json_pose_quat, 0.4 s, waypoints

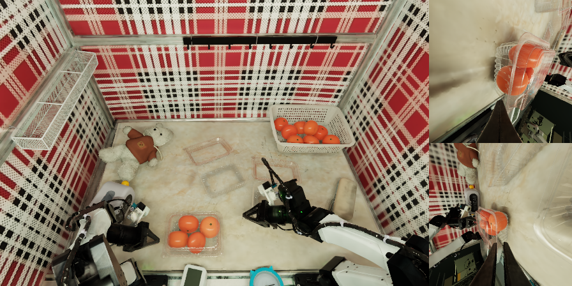R 198 -60 106, 19 82 -54, -1 -55 -83, 12. L 129 254 70, 6 -69 -72, 8 -72 69, 0. Camera -120 55 890, 64 0 -77, -1 -100 0
{"right": {"position": [0.198, -0.060, 0.106], "rotation": [0.471, -0.877, 0.050, -0.080], "gripper": 0.012}, "left": {"position": [0.129, 0.254, 0.070], "rotation": [0.372, 0.927, 0.051, 0.015], "gripper": 0.000}}

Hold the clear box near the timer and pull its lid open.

{"right": {"position": [0.114, -0.006, 0.073], "rotation": [0.529, -0.848, -0.019, 0.017], "gripper": 0.011}, "left": {"rotation": [0.371, 0.927, 0.051, 0.014]}}
